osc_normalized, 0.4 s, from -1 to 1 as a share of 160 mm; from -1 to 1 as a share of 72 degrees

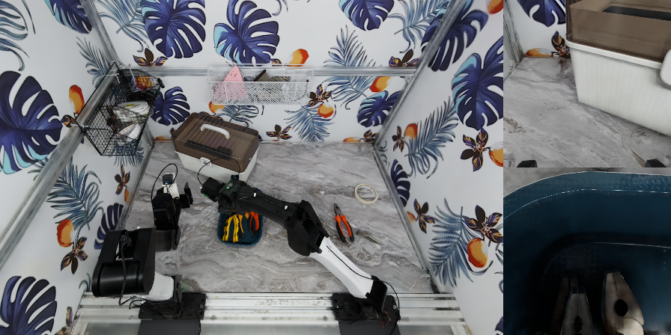R 345 124 35, 40 -5 -91, -8 -100 2, 40. L 379 338 133, 97 9 -23, 10 -100 0, 63. Camera -134 61 882, 63 0 -78, 0 -100 1

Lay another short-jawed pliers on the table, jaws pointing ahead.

[0.022, 0.001, 0.084, 0.026, -0.002, 0.001, 1.00, 0.000, 0.000, 0.000, 0.000, 0.000, 0.000, -0.37]
